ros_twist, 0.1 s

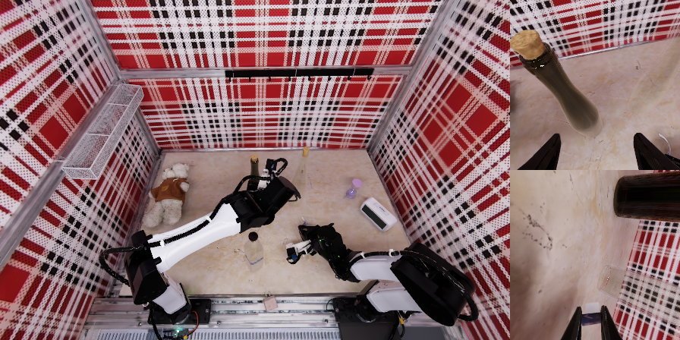R 267 -129 56, 74 41 -53, 45 27 85, 19. L 317 18 283, 84 -7 -54, -15 -98 -11, 70. Camera -120 49 898, 64 0 -77, 0 -100 -1

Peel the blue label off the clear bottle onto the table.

right_twist: {linear: {x: 0.000, y: -0.004, z: -0.019}, angular: {x: 0.00, y: 0.00, z: 0.00}}
right_gripper: {position: 0.013}
left_twist: {linear: {x: -0.008, y: 0.025, z: -0.004}, angular: {x: 0.03, y: 0.01, z: 0.07}}
left_gripper: {position: 0.070}
